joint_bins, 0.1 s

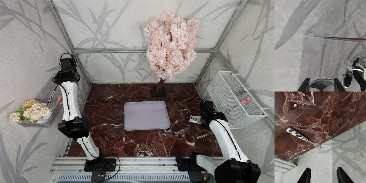R joints -7 65 54 -61 22 -80, 223 -402 154, 22 -42 -88, 89 -28 36, 38. L joints 18 110 132 -65 -43 39, 402 550 385, 30 82 -49, 14 -54 -83, 37. Camera -101 56 890, 64 0 -77, 0 -100 -1

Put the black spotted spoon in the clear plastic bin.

127 128 122 129 127 115 106 128 127 127 129 128 128 0
